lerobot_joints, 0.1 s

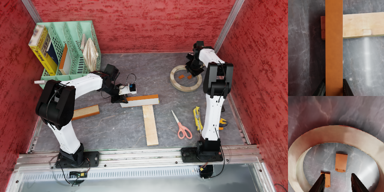R joints -5 135 112 -55 -1 55, 505 -347 42, 21 -2 -98, -84 -52 -17, 37. L joints -25 104 67 -38 29 60, 302 72 73, -1 -53 -85, -100 0 1, 22. Camera -164 -1 848, 53 -3 -85, -4 -100 1
{"right_j1.pos": -4.6, "right_j2.pos": 134.7, "right_j3.pos": 111.7, "right_j4.pos": -54.6, "right_j5.pos": -1.1, "right_j6.pos": 54.6, "right_grip.pos": 41, "left_j1.pos": -24.8, "left_j2.pos": 103.7, "left_j3.pos": 66.8, "left_j4.pos": -37.8, "left_j5.pos": 29.5, "left_j6.pos": 60.1, "left_grip.pos": 24}

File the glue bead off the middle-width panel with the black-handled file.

{"right_j1.pos": -7.0, "right_j2.pos": 124.9, "right_j3.pos": 103.5, "right_j4.pos": -53.5, "right_j5.pos": -1.7, "right_j6.pos": 45.0, "right_grip.pos": 47, "left_j1.pos": -24.8, "left_j2.pos": 103.7, "left_j3.pos": 66.8, "left_j4.pos": -37.8, "left_j5.pos": 29.5, "left_j6.pos": 60.1, "left_grip.pos": 0}
